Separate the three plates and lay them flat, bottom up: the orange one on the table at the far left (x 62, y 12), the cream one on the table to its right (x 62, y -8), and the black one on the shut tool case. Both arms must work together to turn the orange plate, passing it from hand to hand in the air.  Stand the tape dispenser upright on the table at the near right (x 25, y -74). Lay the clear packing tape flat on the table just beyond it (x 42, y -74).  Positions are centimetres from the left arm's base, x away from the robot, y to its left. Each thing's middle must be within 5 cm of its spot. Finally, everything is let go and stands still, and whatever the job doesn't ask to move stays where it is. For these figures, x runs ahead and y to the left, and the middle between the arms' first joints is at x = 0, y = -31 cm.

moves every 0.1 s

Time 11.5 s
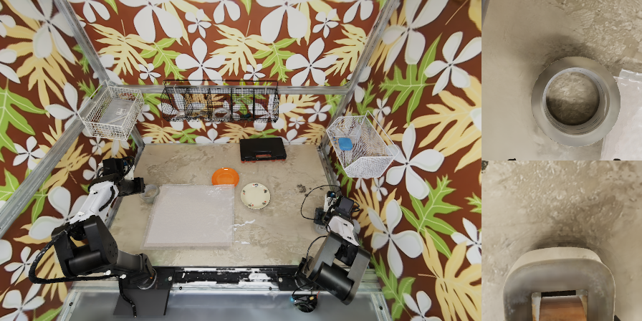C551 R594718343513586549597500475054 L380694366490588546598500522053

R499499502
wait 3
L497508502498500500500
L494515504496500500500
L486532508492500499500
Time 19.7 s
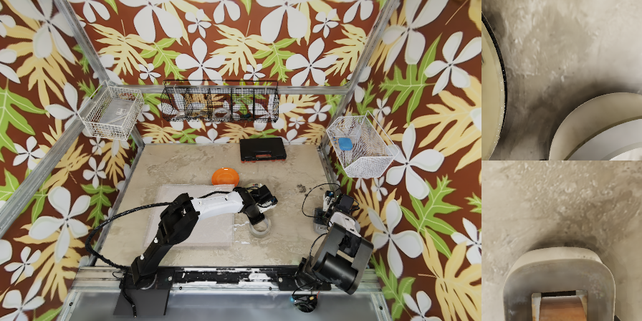C551 R593720343508589544598502479054 L519721343526596512541501409018

R500503499 L510500500501501496490
R500503500 L509499499501501497490
R500503500 L508499499500501497490
R500503500 L508499499500501497490
R500503500 L508499499500501497490
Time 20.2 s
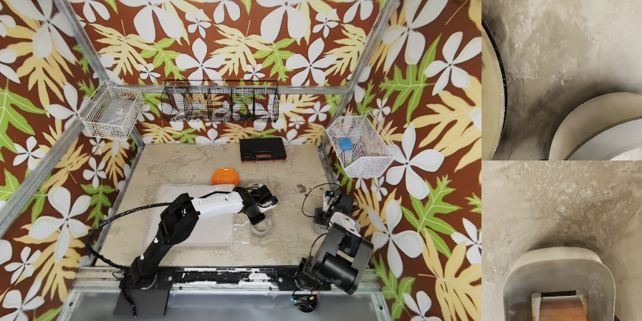C551 R593720343508589544598502479054 L519721343527596513541501409018

R500503500 L508499499
R500503500 L506499498
R500503500 L505499499
R500503500 L504499499
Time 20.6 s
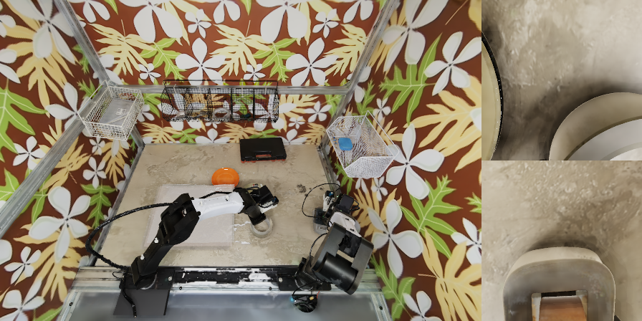C551 R593720343508589544598502479054 L520721343528595513541500409018

R500503500 L503499499
R500503499 L503499499
R500503500500501500527 L502499499500500499529
R500503500500501500527 L502499500500500499529
R500497500500501499523 L499494499500499500523
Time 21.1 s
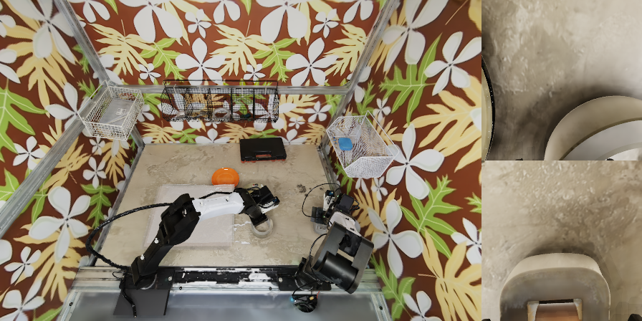C551 R594720344509588546598501479079 L522721342530595512540499408045

R498491496 L494488500
R497477495 L487476501499495499500
R497462496 L483463501498491497500
R488453494499498501500 L476451506495482491500
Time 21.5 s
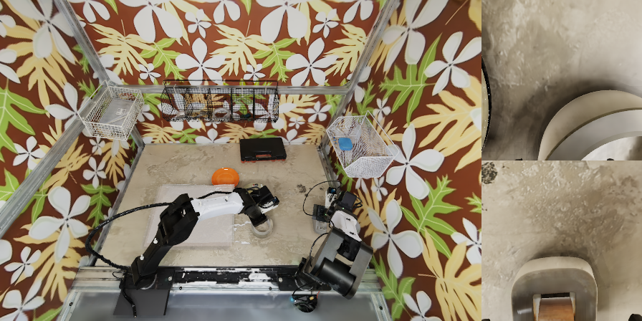C551 R595713345510587548598500479080 L521719341531595510542496409046

R477454488497495501500 L470444511492473486500
R453470476494489503500 L463448519488462481500
R437481469493484504500 L462456526485454477500
R424491462492480504500 L462463527482451474500
